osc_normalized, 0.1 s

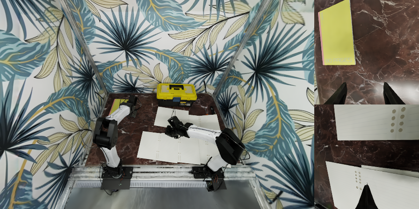R 260 -37 57, 28 43 -86, -16 -86 -48, 0. L 423 271 93, 43 25 -87, -13 -93 -33, 59. Camera -137 46 906, 63 -1 -78, 0 -100 1

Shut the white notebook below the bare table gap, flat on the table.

[-0.060, -0.054, -0.037, -0.028, 0.010, 0.013, 0.99, -0.142, -0.096, -0.023, -0.060, 0.084, -0.009, -0.37]
